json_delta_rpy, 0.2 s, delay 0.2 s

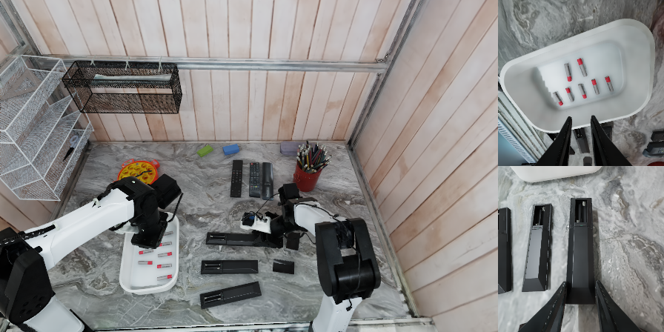R 309 -138 40, -1 64 -77, 100 -1 -2, 40. L 255 157 113, 1 8 -100, 99 -14 -1, 27. Camera -86 -97 879, 64 -1 -77, 2 -100 3

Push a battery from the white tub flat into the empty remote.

{"right": {"position": {"x": 0.4, "y": 17.1, "z": -3.5}, "rotation": {"roll": 0.0, "pitch": 0.2, "yaw": -8.3}, "grip": 0.29}}
